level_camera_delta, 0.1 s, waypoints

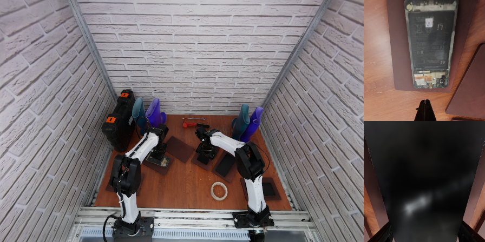R 160 901 449, 0 100 0, 86 0 -52, 73. L -127 839 414, 0 100 -1, 37 1 93, 0. Camera 936, 1 77 64, 100 -1 0

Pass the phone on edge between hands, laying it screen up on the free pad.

R499514500500500500487 L501498500500500500500
